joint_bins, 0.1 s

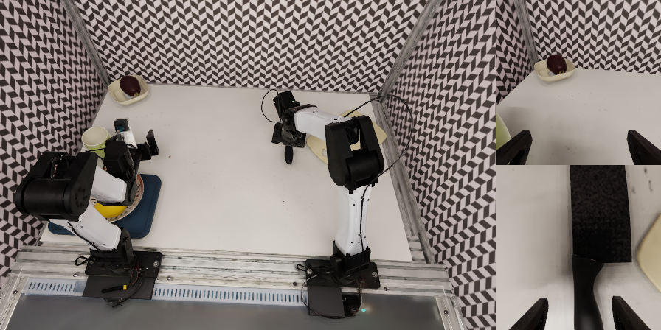R joints 22 118 82 -34 11 29, 442 -168 41, 39 -7 -92, -17 -99 1, 58. L joints 1 89 14 66 -7 -3, 373 333 123, 97 14 -18, 15 -99 3, 88. Camera -193 -28 844, 55 0 -84, 4 -100 3

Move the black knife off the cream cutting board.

128 129 127 130 128 128 167 128 128 128 128 128 128 255
